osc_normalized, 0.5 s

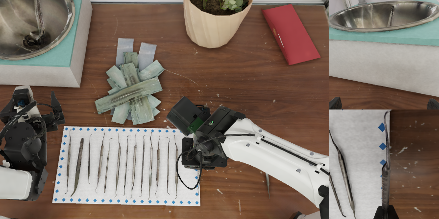R 195 -101 59, 0 2 -100, -5 -100 -2, 6. L 354 327 96, 95 22 -21, 20 -97 -10, 92. Camera -2 -1 850, 40 -1 -92, -1 -100 1

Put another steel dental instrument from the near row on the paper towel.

[0.003, 0.144, -0.075, -0.008, 0.001, 0.038, 1.00, 0.000, 0.000, 0.000, 0.000, 0.000, 0.000, -1.00]
